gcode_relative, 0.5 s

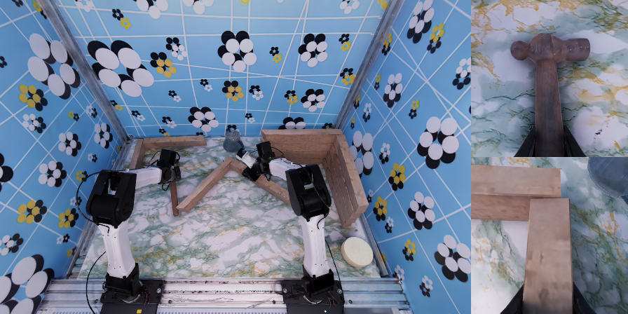R 492 -96 32, 39 50 -77, 80 -59 2, 35. L 478 265 18, 53 15 -83, 25 -97 -2, 26. Camera -118 -59 882, 64 1 -77, 1 -100 -1

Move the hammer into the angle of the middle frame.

T1 G91 G1 X0.0 Y0.0 Z0.0 A0.0 B0.0 C0.0 S0.0
T2 G91 G1 X2.1 Y-2.9 Z38.6 A0.1 B0.5 C-11.2 S0.0
